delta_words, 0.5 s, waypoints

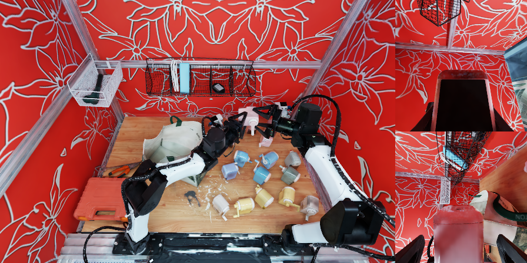R 238 519 524, -81 16 56, 21 98 3, 87. L 194 527 524, 68 -20 70, -23 -97 -6, 55. Camera 880, 0 76 65, 100 0 0

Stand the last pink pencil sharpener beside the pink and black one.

R left 14 down 2 away 24 tipaway 1 cw 3 close 3 L close 41
